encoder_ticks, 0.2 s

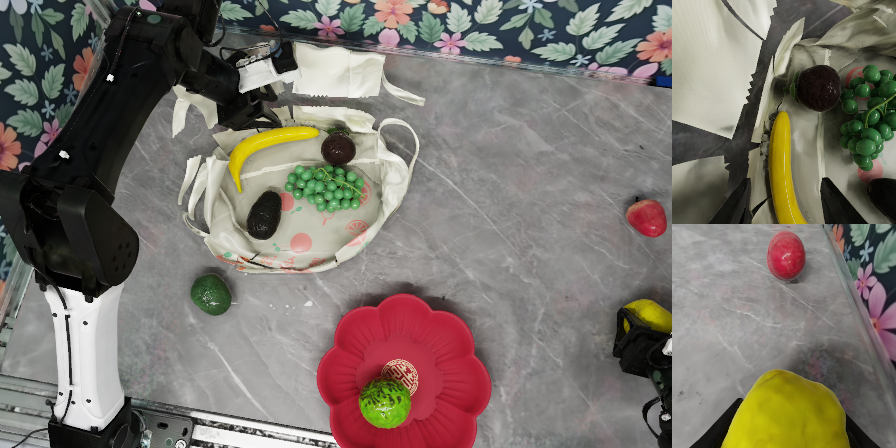R joints -42 85 22 18 -28 -24, 288 -460 39, 77 -6 -64, -9 -100 -1, 61. L joints -4 141 134 -67 34 61, 528 173 110, 17 -56 -81, -95 -32 3, 49. Camera 166 1 732, 28 6 -96, 16 -99 -1
1575,3012,2295,2255,1724,1772,61,2001,3658,3574,1289,2430,2747,49

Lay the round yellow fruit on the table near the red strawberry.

1569,3047,2281,2315,1716,1766,22,2001,3663,3548,1320,2428,2769,48
